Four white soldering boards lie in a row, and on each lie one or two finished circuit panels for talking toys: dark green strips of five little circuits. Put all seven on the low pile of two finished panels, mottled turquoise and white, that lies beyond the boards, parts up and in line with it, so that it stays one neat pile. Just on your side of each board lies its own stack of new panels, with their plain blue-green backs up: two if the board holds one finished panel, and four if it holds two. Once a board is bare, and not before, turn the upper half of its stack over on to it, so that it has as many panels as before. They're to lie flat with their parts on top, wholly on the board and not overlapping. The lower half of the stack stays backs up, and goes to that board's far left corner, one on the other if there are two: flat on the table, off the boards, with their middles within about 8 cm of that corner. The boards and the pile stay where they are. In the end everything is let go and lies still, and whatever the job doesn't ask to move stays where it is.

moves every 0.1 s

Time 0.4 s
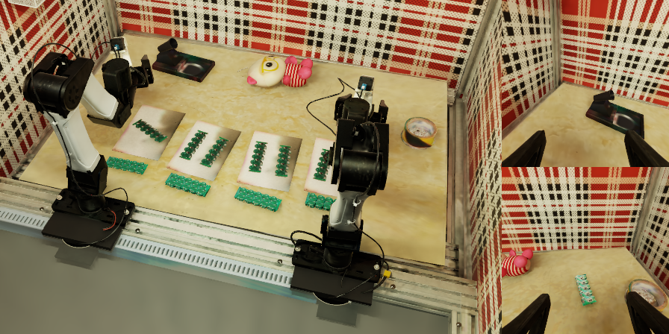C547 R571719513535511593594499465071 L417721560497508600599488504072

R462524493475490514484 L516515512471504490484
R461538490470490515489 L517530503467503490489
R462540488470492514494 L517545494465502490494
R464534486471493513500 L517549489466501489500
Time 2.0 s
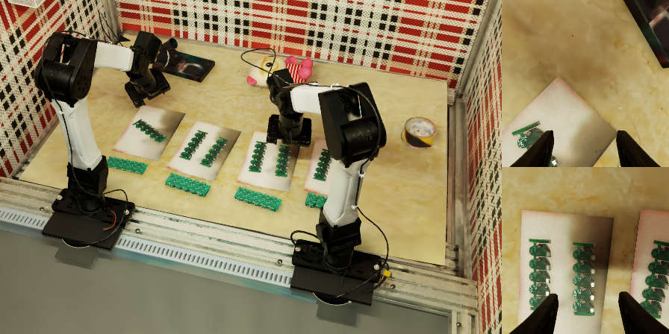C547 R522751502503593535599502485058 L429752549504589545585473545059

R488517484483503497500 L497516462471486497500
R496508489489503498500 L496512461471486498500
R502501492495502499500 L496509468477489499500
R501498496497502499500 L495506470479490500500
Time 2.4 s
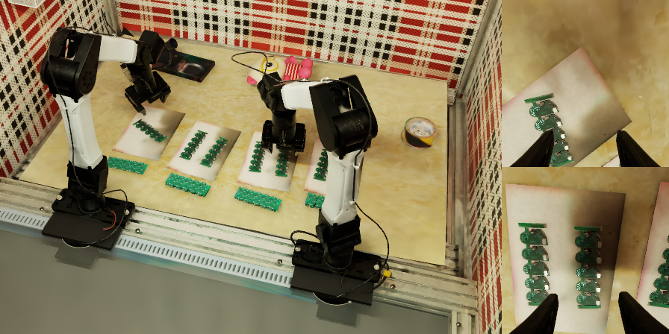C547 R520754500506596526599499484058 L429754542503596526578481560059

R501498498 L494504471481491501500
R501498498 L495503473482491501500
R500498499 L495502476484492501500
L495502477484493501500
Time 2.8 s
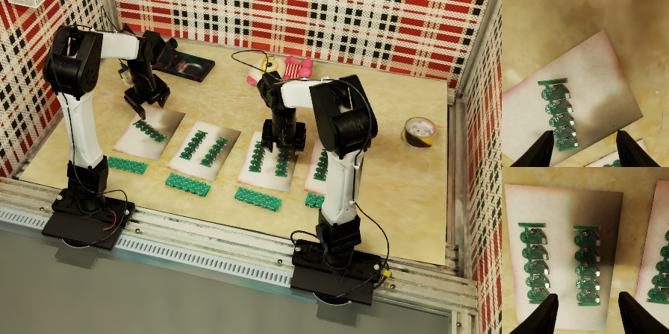C547 R520753499506597525598498482058 L429754538502599515574488567059

L495501478485493502500
L494500479485493502500
L493499478485493502500
L493499481487495502500
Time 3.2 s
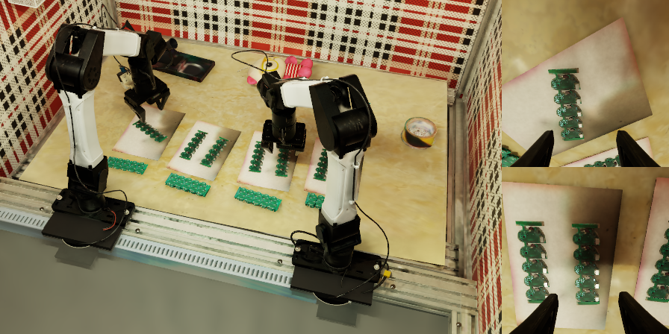C547 R520754499507597524598498482058 L429754535502600506570494571059

L494500484490496502500
L494500486492497502500
L495500488493498502500
L495500489493498502500
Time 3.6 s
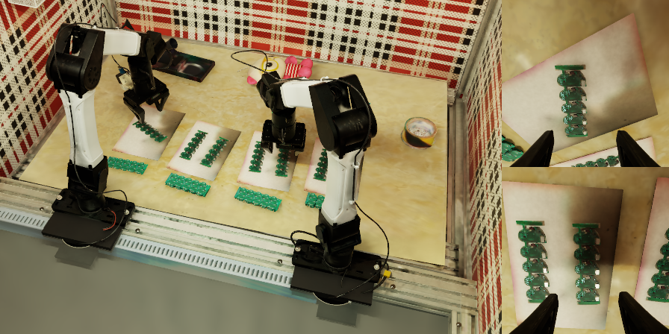C547 R520754499507597524598498482058 L429754534501600503569497572059

L495500490494498501500
L496501491495498501500
L497501493496499501500
L498500496
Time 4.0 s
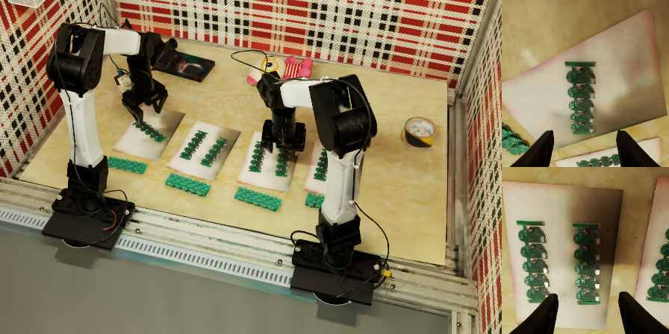C547 R520754499507597524598498482058 L428754531500600499568501573059

hold
hold
hold
hold
R501509504 L500511500
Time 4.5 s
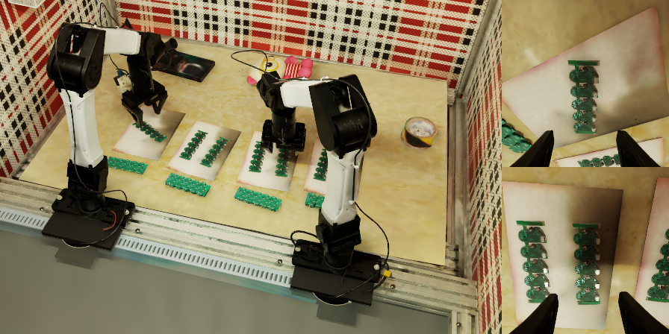C547 R520754499507597524598498482058 L427754531500600498568502573059

R501517507 L501519499
R502521509 L501525498
R503517507 L501522498
R503515503 L501518501502499499500
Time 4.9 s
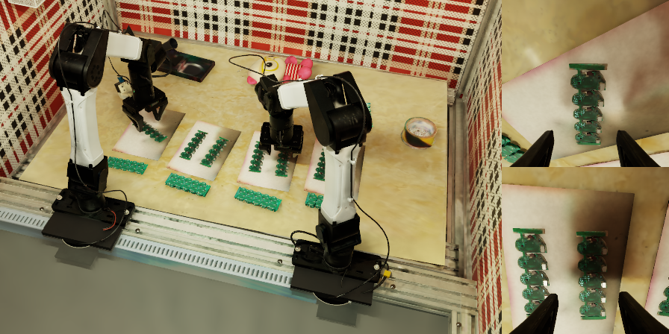C547 R519758502506597524598498483058 L427759530499600497568503573059

R504515500 L502516503503499499500
R505517498 L502516501
R506518497 L501516500
R506515498 L501514500
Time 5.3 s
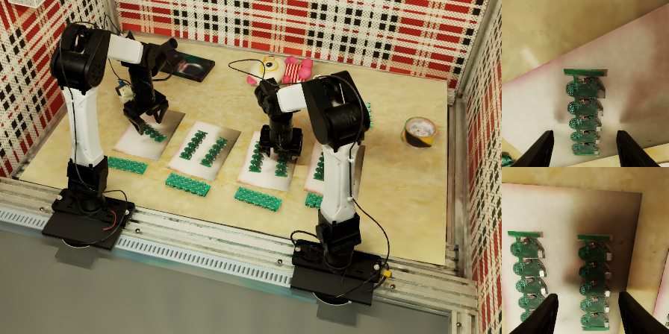C547 R519761502506597525598498483058 L427763530500600498567502574059

R506514498 L501514500
R506514497 L501514500
R506515496 L501514499
R506513496 L501511499
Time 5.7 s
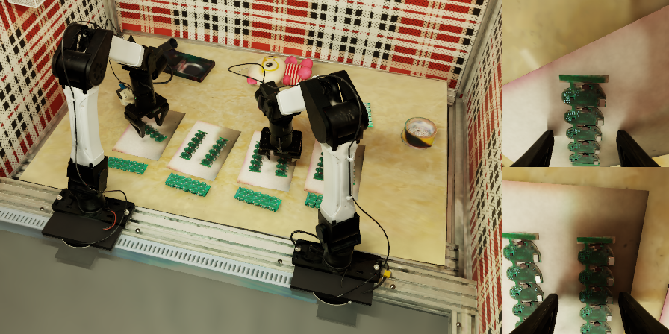C547 R519764502506597525598498483058 L427765531500600498567501574059

R506509496 L501508499
R506507496 L501506499
R506506495 L500506498
R506507495 L500506498
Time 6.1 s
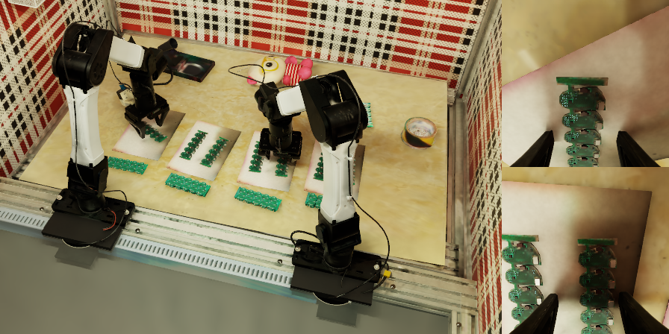C547 R519764503506597525598499483058 L428766531500600499567501574059

R506507495 L500504498
R505505496 L500504498
R504504497 L500504498
R504503497 L500504498
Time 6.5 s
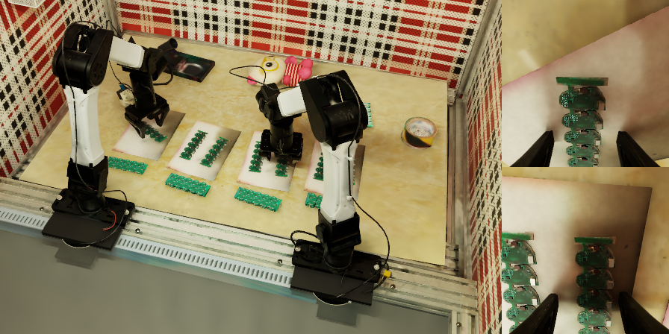C547 R519765502505597525599499483058 L428766531500600499567501574059

R504503497 L500504498
R503503497 L500504498
R504503497 L500504498
R504503497 L500504498
R504503497 L499504498
R504503497 L499504498
R503503497 L500504498
R503503497 L500504498
R502502498499502499489 L500503499500501500489
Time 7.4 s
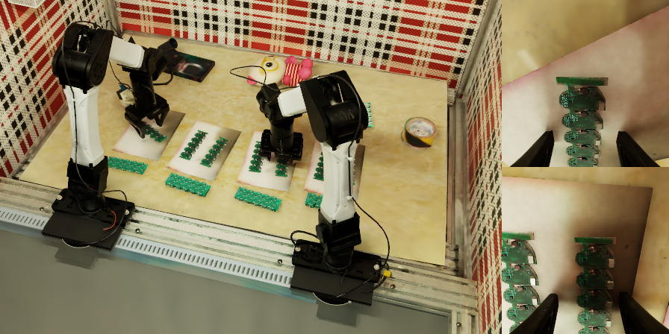C547 R519765502505597525599499483055 L428766531501600499567500574057

R501501499499502499489 L500501500500501500489
R501501499499502499487 L500501499499501501487
R501501499499501499493 L500501499499501500492
R501501499499501499491 L500501499499501500490
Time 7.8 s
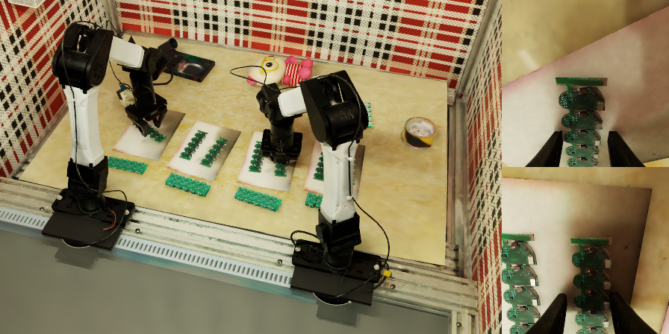C547 R519765502505597525599499483040 L428766531500600499567500574041

R501501499499502499494 L500501499499501500494
R501501499499501499492 L500501499499501500492
R501501498498501499495 L500501499500500500495
R501501498498501499491 L500501499500501500491
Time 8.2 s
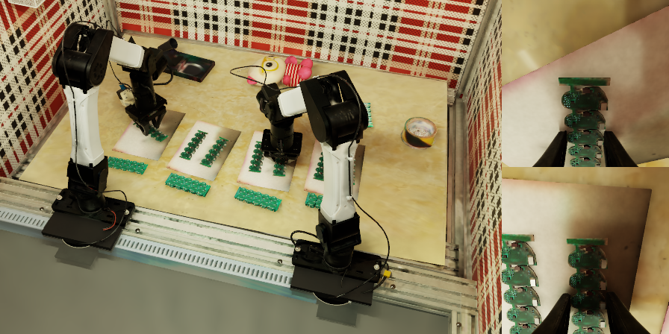C547 R519765503505597525599499483033 L428766531501600499567500574034

R501501498499501499491 L500501499500501500492
R501501499499501499492 L500501499500501500493
R501501498 L500501499500500500493
R504490502 L500494499500503500490
R507478505 L500487499500505500490
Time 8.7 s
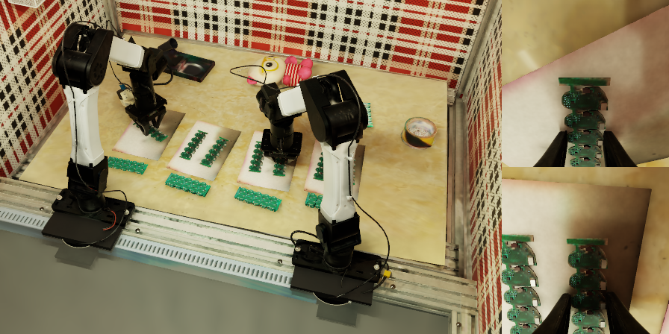C547 R520765502506597524598498482033 L428766531500600499568500573033

R516473515500499499490 L501484499500510501490
R523470526502498501490 L502480498500514501490
R524472531503496501490 L503477500500516500490
R524478532502494502490 L505476502502517499490
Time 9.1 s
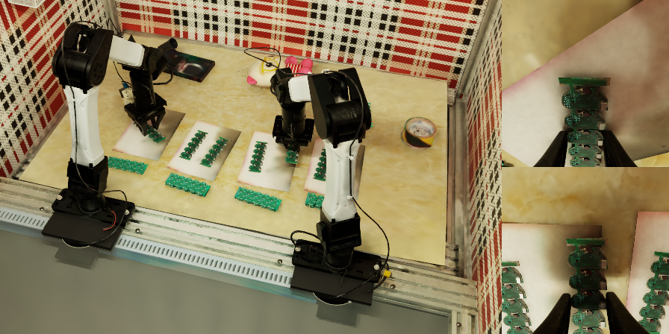C547 R529758509509597523598496478033 L427765530499600496576503565033

R522484531501492502490 L507475502503518499490
R522486530501491503490 L508475501503518499490
R522487532502491503490 L510475501503519499490
R521486534503491504490 L511475502504519499490
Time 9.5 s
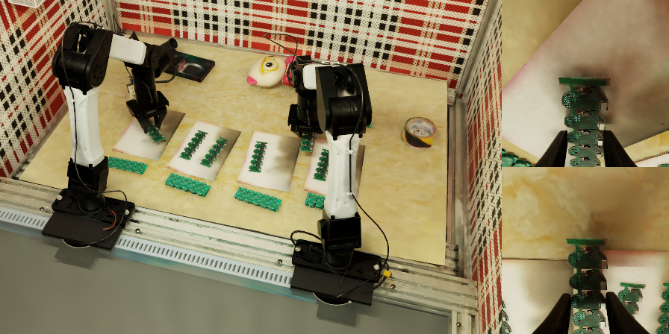C547 R539756518509597521598495480033 L429762528499600495586504551033

R520486535503491504490 L511476501504518499490
R521487535503491504490 L511478501504518499490
R522487535503491503490 L511478501504518498490
R521488534504492503490 L512479501504518498490
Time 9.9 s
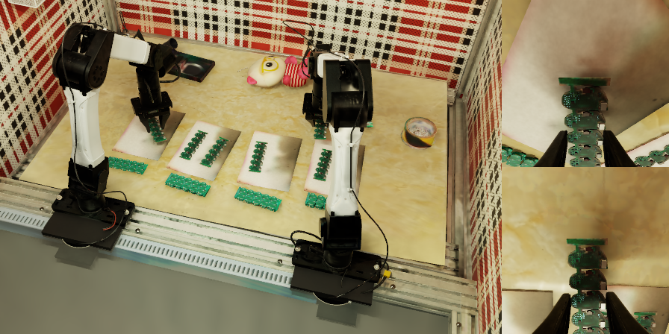C547 R549755528508597521598495483033 L432761527498600495594503535033

R521489534504492503490 L513480501504518498490
R522489535504492504490 L514480502504519498490
R522489535503492504490 L514481502504518498490
R523490535503492503490 L514482502504519498490
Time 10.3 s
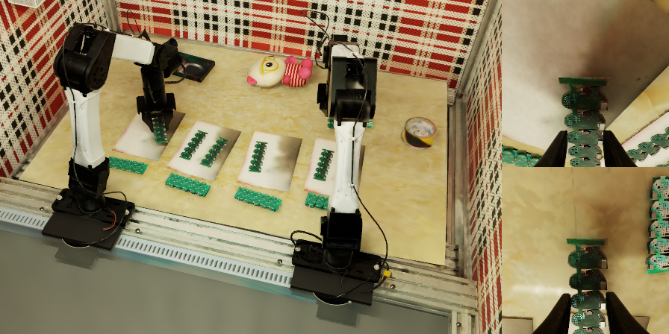C547 R560755538508597521599495485033 L435760525498600495599503517033

R521491532503492503490 L513483501504518498490
R517491528503492503490 L512484501504517498490
R509491520503493504490 L510484503504512498490
R506493517503493504490 L511484503504514498490
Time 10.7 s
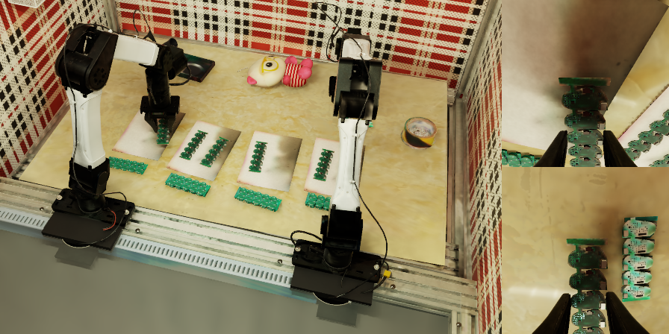C547 R567756546507598521599495487033 L438760524498600495600502501033

R504494516503493504490 L512484502504515498490
R504495518504494503490 L513485502504516498490
R501494514504495503490 L510485503504512498490
R498492509504496503490 L510486504504512498490
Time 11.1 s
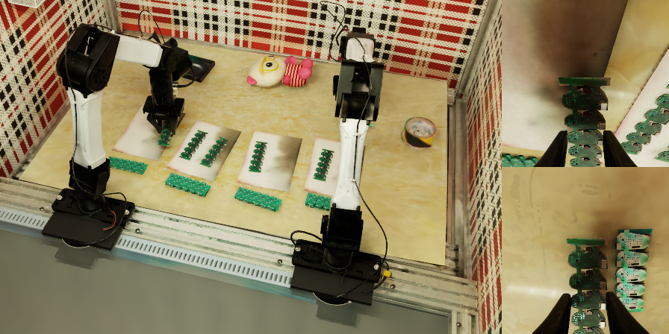C547 R570757548506598520599496489033 L440759523497600495599502488033

R495489508504496503490 L511487504504513498490
R495488509505496503490 L513487503504514498490
R495488510505496503490 L511488504504512498490
R495490510505496503490 L510490505504512498490
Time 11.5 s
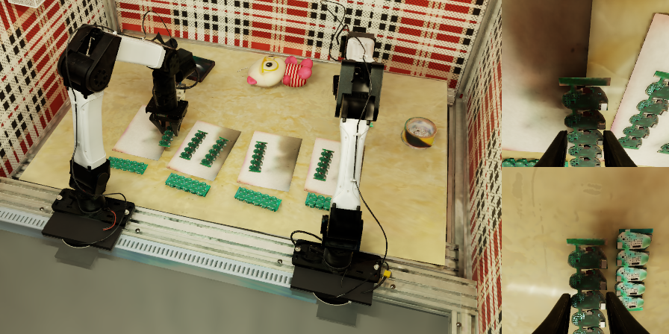C547 R570756549505598520599497490033 L442759521497600496597501475033

R496491509505497503490 L510492505504513498490
R497494506504498502490 L510494505504513498490
R499496504503499501490 L509493506504510498490
R500496503 L506493507504506498490
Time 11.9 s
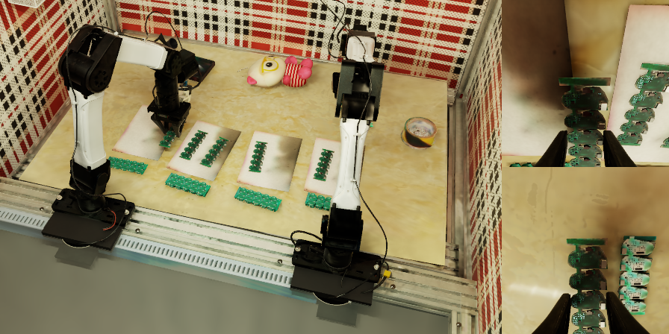C547 R569755550502597523600499493033 L444759521498600496594501465033

R501497502 L504493507503503498490
R501497500 L504493507503502498490
R500498499 L504493507503501499490
R500498499 L504493507503501499490
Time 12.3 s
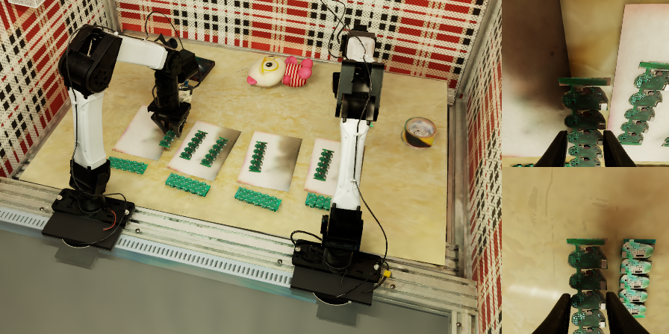C547 R569756551502597524600499493033 L444759521498600496593501463033

R500496499 L504493507503500499490
R500495500 L503494506503500499490
R500495500 L502496504
R500495500 L501497502
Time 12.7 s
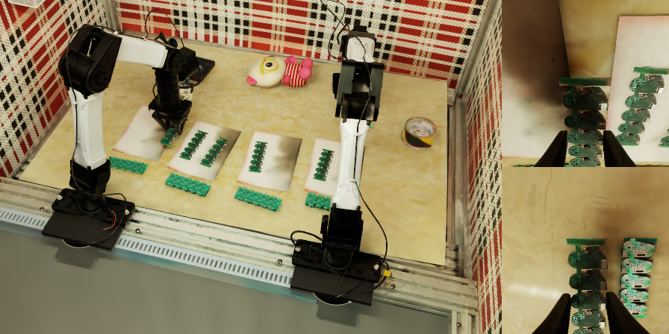C547 R569756550502597523600499493033 L444758522499600498593501463033

R500495500 L501498502
R500495500 L501498502
R500496500 L501498501
L501498501
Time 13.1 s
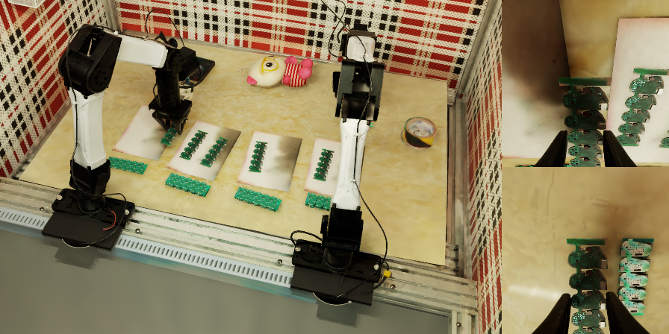C547 R569755551502597524600499493033 L444758523498600499593501463033

hold
hold
hold
hold
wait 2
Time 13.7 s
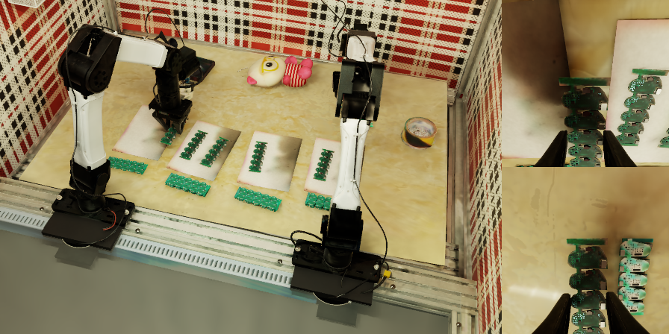C547 R569754551502597525600499493033 L445758523499600499593501463033

hold
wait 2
R507496499 L506495497
R515492498 L513490494
R526493498 L523493489499501500490
